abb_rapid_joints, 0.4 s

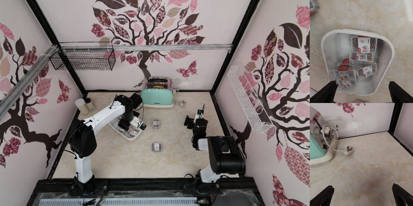R joints -1 89 22 46 6 8, 391 -327 111, 93 -12 -35, -16 -98 -8, 93. L joints -34 114 101 -75 -7 86, 332 103 141, 12 9 -99, -86 50 -6, 80. Camera -129 -60 899, 64 0 -77, -1 -100 -1
T_ROB_R: MoveAbsJ [-0.9,88.8,22.0,45.9,6.4,7.8], vmax, fine, tool0;
T_ROB_R: g_MoveTo 93.4;
T_ROB_L: MoveAbsJ [-33.5,114.0,101.2,-74.8,-7.1,86.0], vmax, fine, tool0;
T_ROB_L: g_MoveTo 79.8;

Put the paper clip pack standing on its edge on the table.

T_ROB_L: MoveAbsJ [-31.5,119.1,97.5,-68.4,-10.9,91.3], vmax, fine, tool0;
T_ROB_L: g_MoveTo 81.9;
